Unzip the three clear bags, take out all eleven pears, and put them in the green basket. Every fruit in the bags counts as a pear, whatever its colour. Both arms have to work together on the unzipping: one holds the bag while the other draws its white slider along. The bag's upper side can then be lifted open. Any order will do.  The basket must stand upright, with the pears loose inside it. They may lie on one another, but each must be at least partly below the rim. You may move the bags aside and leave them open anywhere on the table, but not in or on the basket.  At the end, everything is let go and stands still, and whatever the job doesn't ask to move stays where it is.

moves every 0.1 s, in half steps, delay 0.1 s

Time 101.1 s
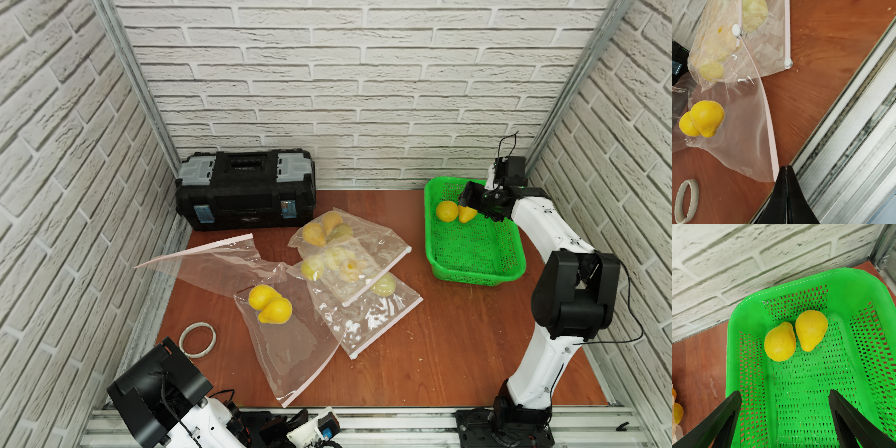C551 R592678414492571570595528483076 L486701288531559575559550437000

R417468460514456480500
R417466460516456480500
R417470458516456482500
R419474458514456482500
R419478456514456482500
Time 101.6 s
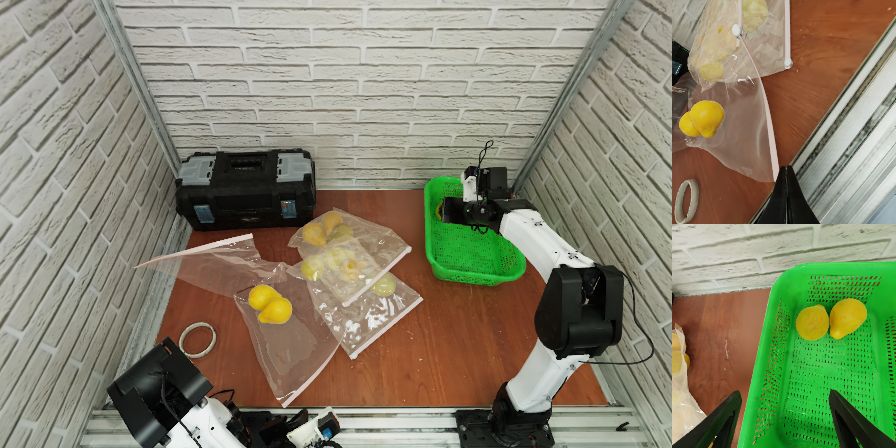C551 R576678404480570568598517511076 L486701288531559575559550437000

R419476456514456482500
R419478454514456482500
R417478454512456483500
R419480454512456483500
R420482450510456483500
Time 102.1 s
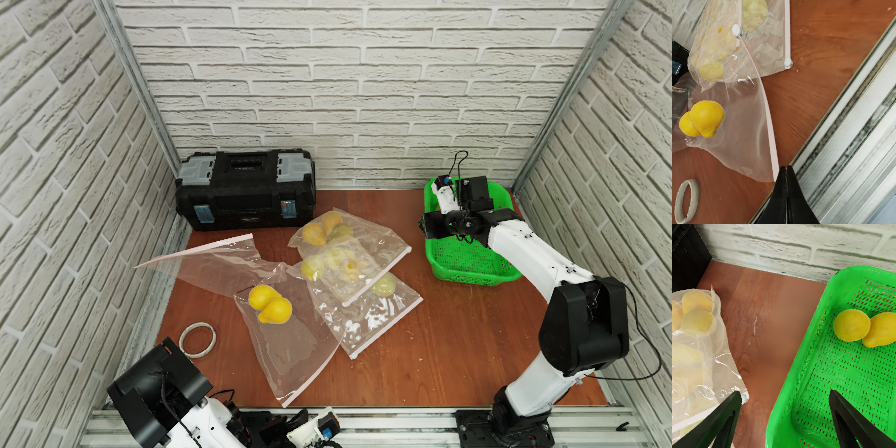C551 R560677395469571564592505538076 L486701288531559575559550437000

R422488446510458483500
R424490444508458481500
R424492444506458481500
R428492445506460479500
R430492443506460479500
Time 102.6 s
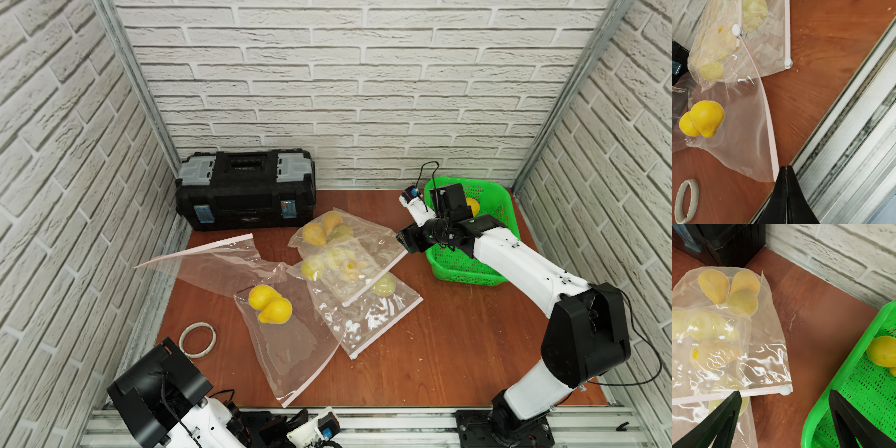C551 R544677385459572556577495563076 L486701288531559575559550437000

R430488445508460481500
R430484447508462481500
R430480449510462481500
R431478451510462483500
R431480453510462483500
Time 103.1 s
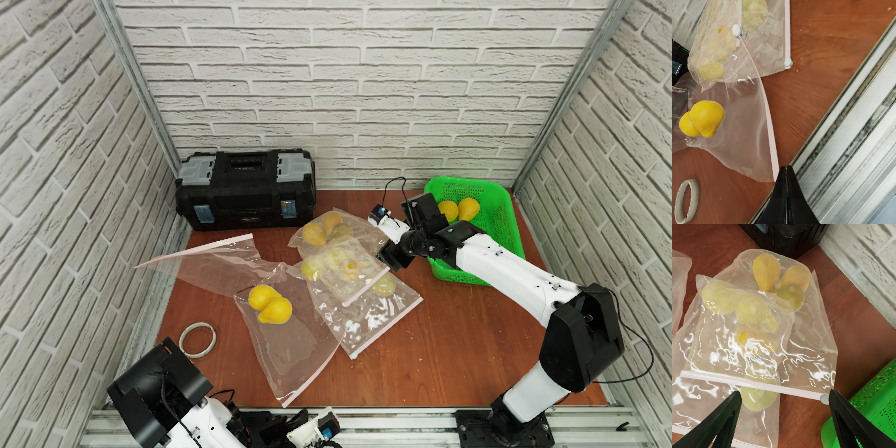C551 R530677375455576546559486580076 L486701288531559575559550437000

R431488455508462481500
R429494455506462479500
R429502453504462477500
R431506451504460477500
R433506451504460477500
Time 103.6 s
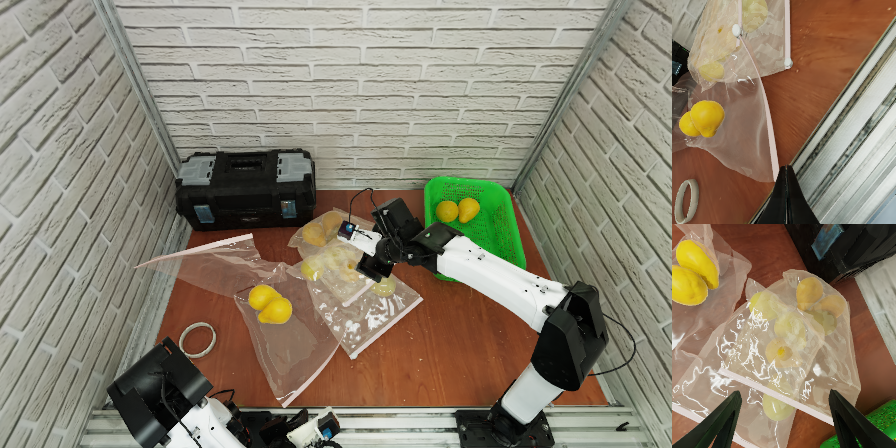C551 R514675364451579536531477592076 L486701288531559575559550437000

R431508453506458477500
R431510453505456475500
R431514453505454473500
R435516453505452473500
R435524454503456476500
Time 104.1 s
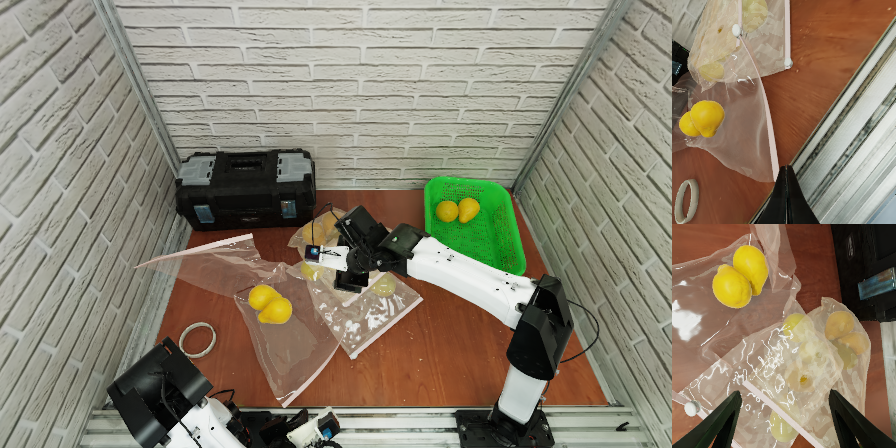C551 R498676356452584525500471596076 L486701288531559575559550437000

R435530454504462477500
R437534456502466478500
R438544460502468480500
R440550466502468480500
R447552471504470481500
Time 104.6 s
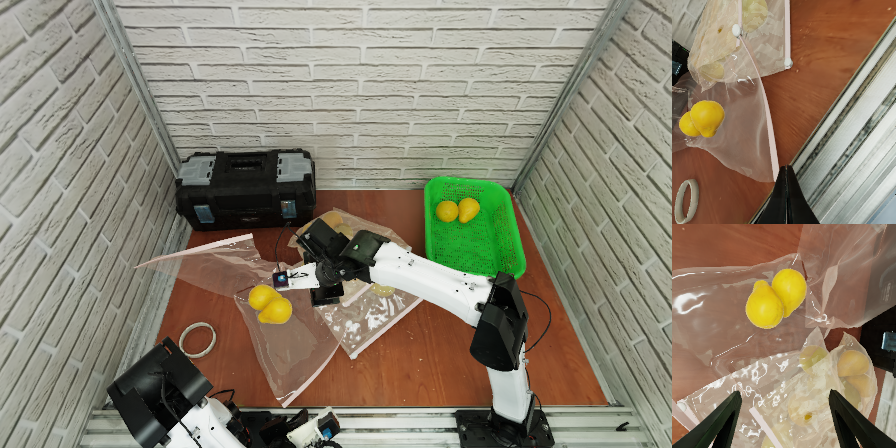C551 R485681349457588517476470593076 L486701288531559575559550437000

R464540480502478484500
R472534483503480486500
R476526486503482488500
R477526488503484490500
R485524488501488490500
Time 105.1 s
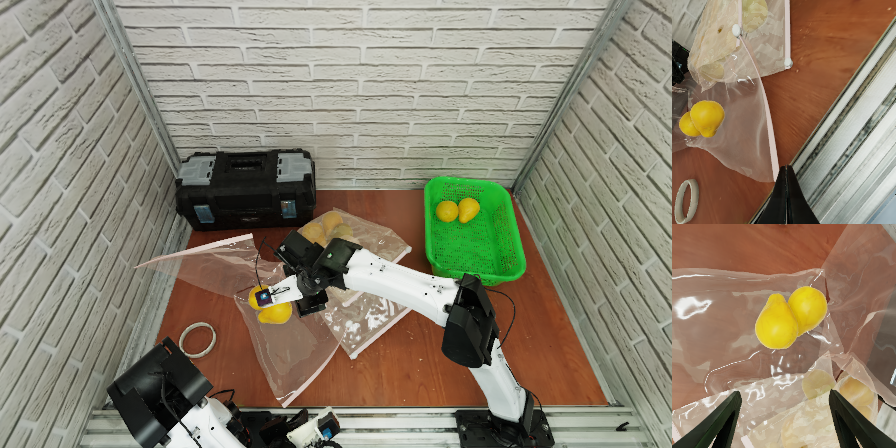C551 R477688347461591513460470587076 L486701288531559575559550437000

R488526485499488490500
R491522487499490492500
R489520487499490492500
R489520487499490492500
R487520487499492492500
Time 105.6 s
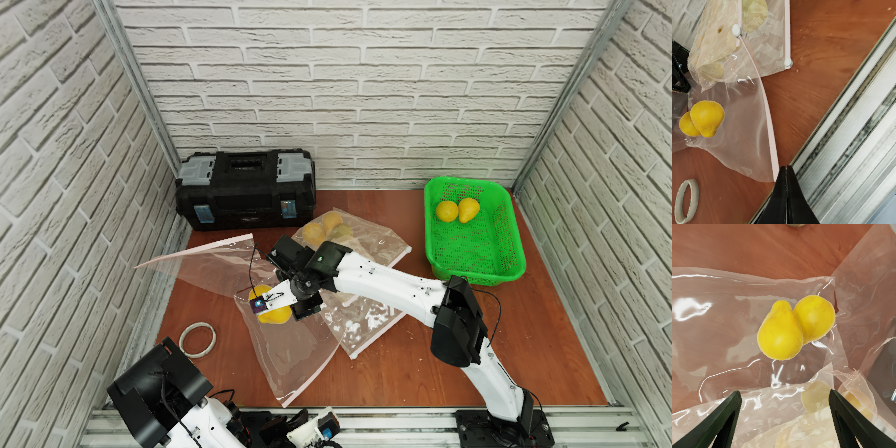C551 R474691346463592512454471584076 L486701288531559575559550437000

R490522485499492492500
R490522485499492492500
R497518488499494492500
R499512490499496494500
R503510492
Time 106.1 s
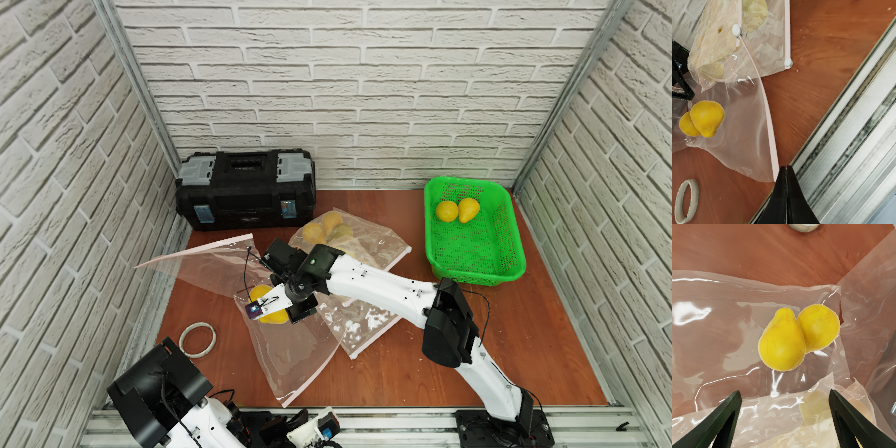C551 R472693345464593511451472582076 L486701288531559575559550437000

R503510492
R503508492
R503508492
R503508494
R502508496
R502506498
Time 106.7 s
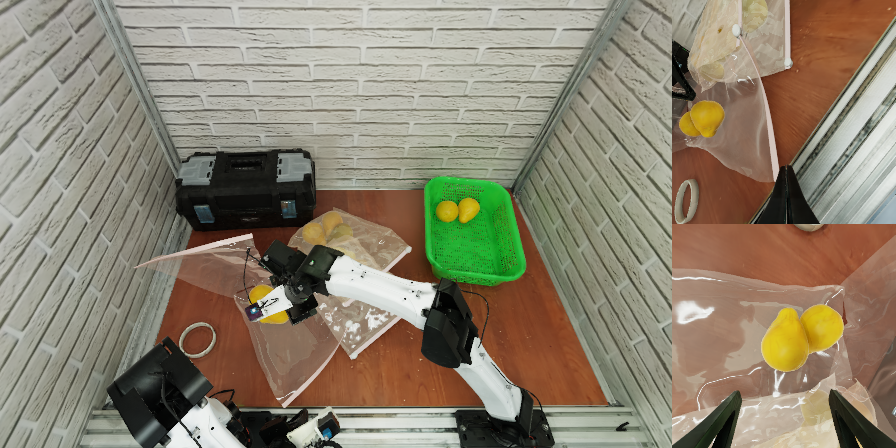C551 R472694344466593510450473582076 L486701288531559575559550437000

hold
hold
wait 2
R494512501497510510500
R488524499496522521500
R486536497495530531500
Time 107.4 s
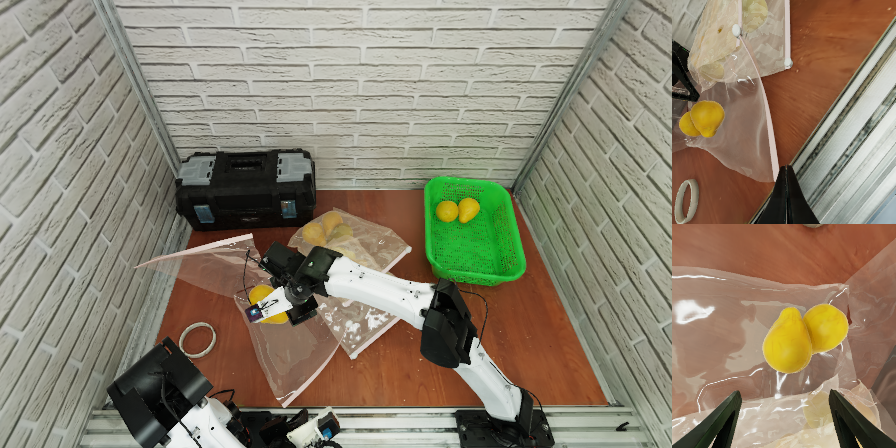C551 R473699344467594510452474584076 L486701288531559575559550437000

R476516500496536541500
R455492511503532546500
R438480521505528548500
R434490523506518538500
R442508522503512528500
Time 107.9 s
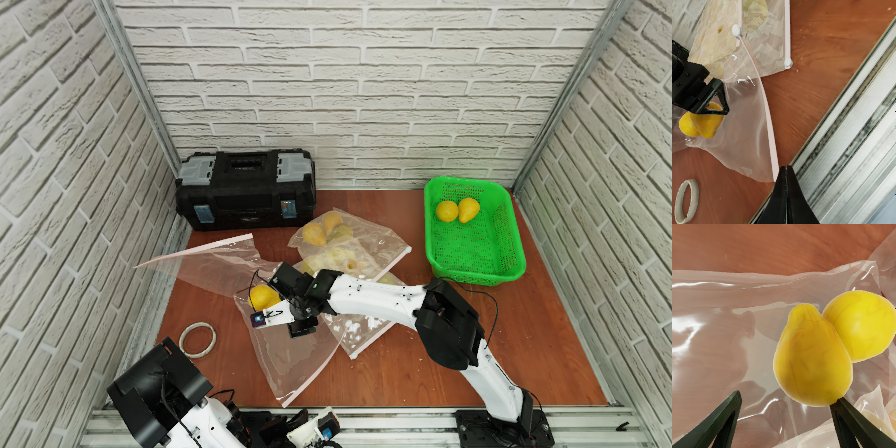C551 R470709343456589514470471591076 L486701288531559575559550437000

R452524521502508518500
R461538516501506512500
R473524511501504510500
R481504508501504510500
R483492506501502510495
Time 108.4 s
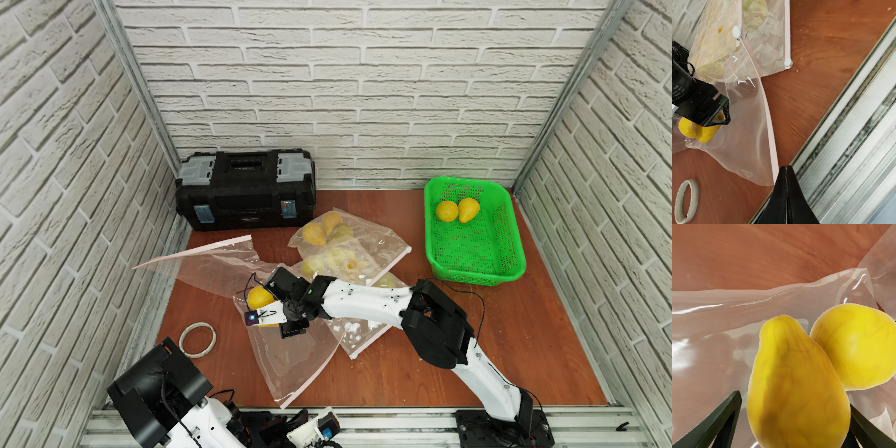C551 R465715346453587516473469591076 L486701288531559575559550437000

R486492505501502508495
R488494503499502506492
R488494503499502506492
R488494503499502506492
R492498501498502504494
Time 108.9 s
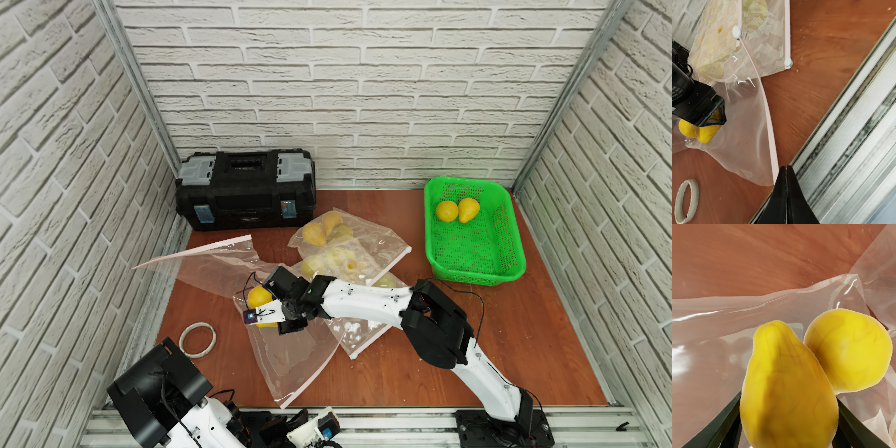C551 R464714346451586517474468591063 L486701288531559575559550437000

R494498501
hold
hold
hold
hold
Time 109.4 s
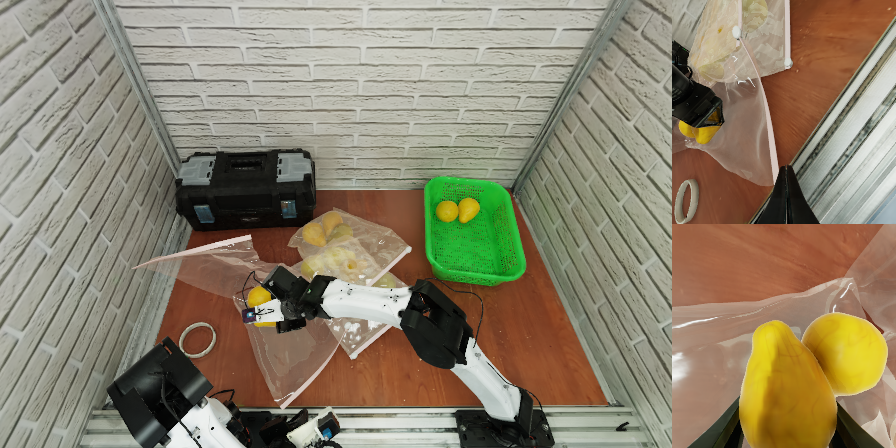C551 R463714346450585516475468591060 L486701288531559575559550437000

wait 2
R502500500502500500495
R502500500502500500495
R502500500500500500492
R504502500500500500492
R504502500500500500492
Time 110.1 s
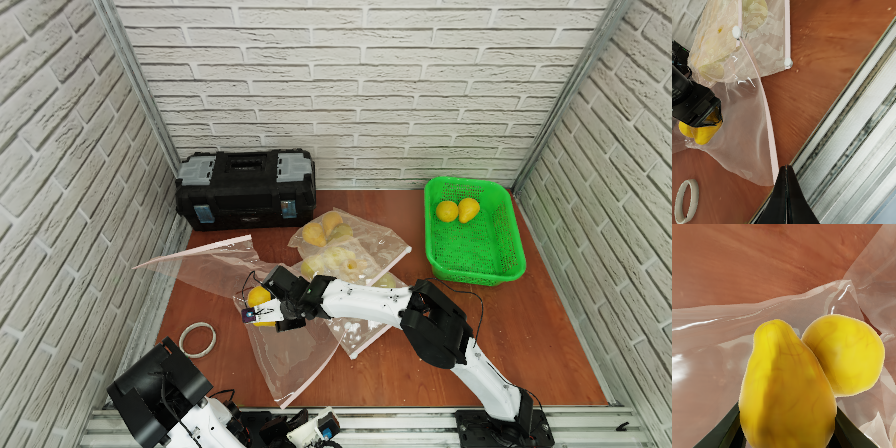C551 R463714346450585516475468591054 L486701288531559575559550437000

R504502500500500500492
R504502500500500498495
R506502499500500498495
R512458495500500498506
R519416492
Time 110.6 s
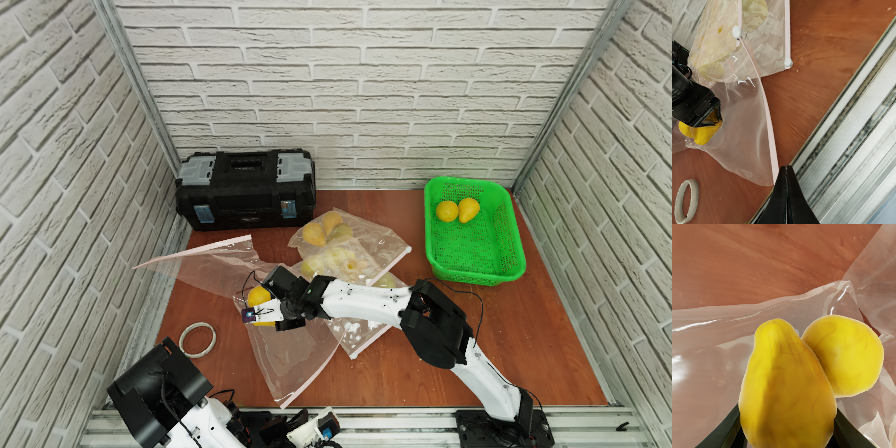C551 R462714346450585516475468591053 L486701288531559575559550437000

R527374489
R525332489
R514350495505500506500
R512396495
R515454492
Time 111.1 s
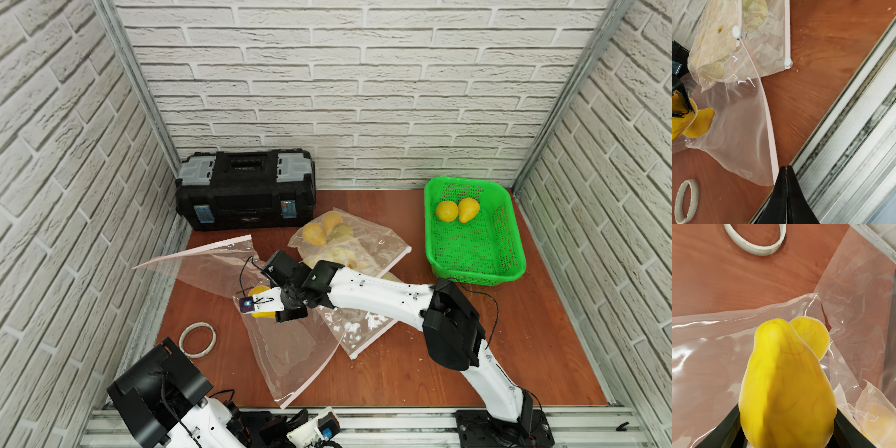C551 R465694345448584517476466591053 L486701288531559575559550437000

R515488492
R512488495
R508484495
R504482498
R500480500
